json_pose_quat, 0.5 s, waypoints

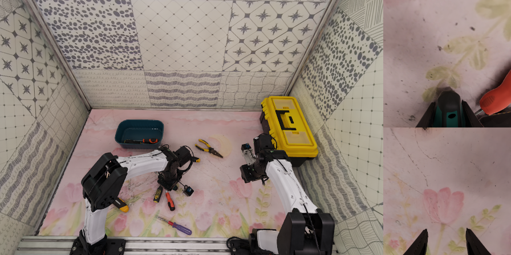R 257 -295 113, 22 6 -97, 26 -97 0, 50. L 252 41 13, -1 1 -100, -80 60 1, 33. Camera -119 -42 902, 63 -1 -78, 0 -100 1
{"right": {"position": [0.257, -0.295, 0.113], "rotation": [0.014, -0.985, -0.129, -0.114], "gripper": 0.050}, "left": {"position": [0.252, 0.041, 0.013], "rotation": [0.001, 0.450, -0.893, -0.004], "gripper": 0.033}}

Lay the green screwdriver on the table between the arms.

{"left": {"position": [0.254, 0.040, 0.067], "rotation": [0.002, 0.450, -0.893, -0.005], "gripper": 0.016}}
